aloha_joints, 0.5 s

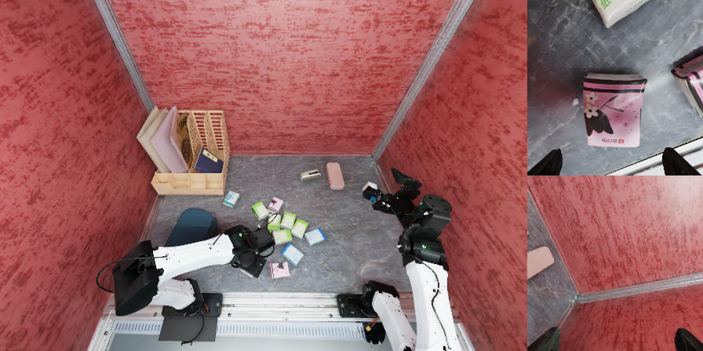R joints -16 42 44 -8 -20 -74, 300 -331 342, 99 6 -11, 13 -29 95, 82. L joints -60 77 47 -54 -4 -32, 123 113 72, 11 -5 -99, -47 -88 -1, 72. Camera -120 59 879, 63 0 -77, 1 -100 0
[-1.047, 1.350, 0.828, -0.947, -0.071, -0.566, 0.81, -0.274, 0.730, 0.761, -0.142, -0.348, -1.295, 0.92]

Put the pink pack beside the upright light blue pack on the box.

[-1.010, 1.462, 0.702, -0.695, -0.062, -0.517, 0.82, -0.275, 0.723, 0.748, -0.129, -0.349, -1.296, 0.92]
